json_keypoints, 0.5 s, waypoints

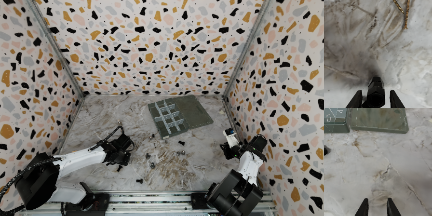R 246 -397 123, 68 24 -69, 33 -94 0, 25. L 205 155 40, 25 -6 -97, -25 -97 0, 35. Camera -131 -47 883, 65 -2 -76, -1 -100 1
{"right": {"points": [164.8, -425.9, 206.4, 238.8, -376.3, 123.0, 253.8, -418.4, 123.2]}, "left": {"points": [175.4, 162.4, 156.5, 198.1, 128.0, 40.5, 211.9, 181.4, 40.5]}}

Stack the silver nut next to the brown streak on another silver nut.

{"right": {"points": [164.7, -425.9, 206.5, 238.8, -376.4, 123.1, 253.8, -418.5, 123.4]}, "left": {"points": [189.2, 150.1, 212.6, 210.5, 114.9, 96.5, 226.8, 168.0, 96.7]}}
